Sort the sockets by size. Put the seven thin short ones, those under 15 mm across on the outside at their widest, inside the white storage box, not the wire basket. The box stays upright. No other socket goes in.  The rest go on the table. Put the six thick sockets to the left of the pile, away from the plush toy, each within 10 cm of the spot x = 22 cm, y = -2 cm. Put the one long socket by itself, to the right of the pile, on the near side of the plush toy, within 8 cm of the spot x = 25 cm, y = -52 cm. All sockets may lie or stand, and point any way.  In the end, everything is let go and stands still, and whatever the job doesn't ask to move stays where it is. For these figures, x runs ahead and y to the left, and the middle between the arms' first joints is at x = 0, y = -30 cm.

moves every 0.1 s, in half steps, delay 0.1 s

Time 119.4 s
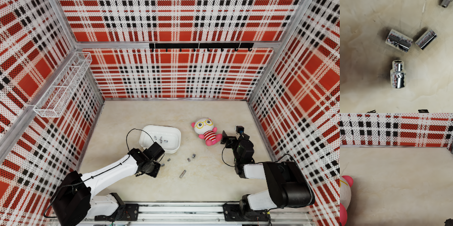C550 R590694375505522597600496495087 L477710324508598520593500463034

hold
hold
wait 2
L504518508500498500500
L507532514500496500500
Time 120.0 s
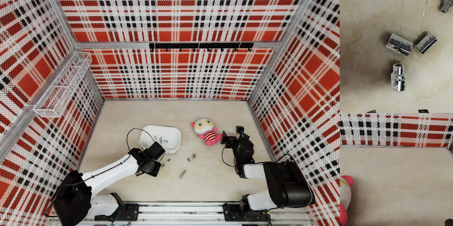C550 R590694375505522597600496495087 L478710325508597521593500464034

L509540518500494500500
L504534511
L498532506
L494532501
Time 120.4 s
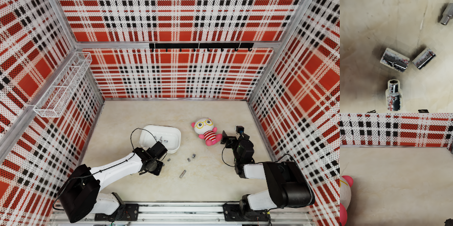C550 R590694375505522597600496495087 L480714328508597522593500464034

L493534499
L490534499
L488534498
L487526497
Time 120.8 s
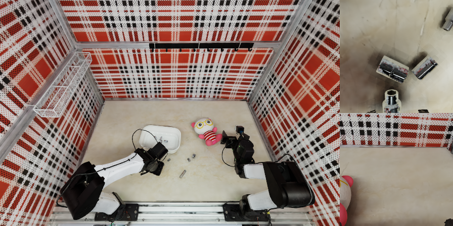C550 R590694375505522597600496495087 L481717329509597522593500464034

L488526495
L490528497
L490526494
L486522491
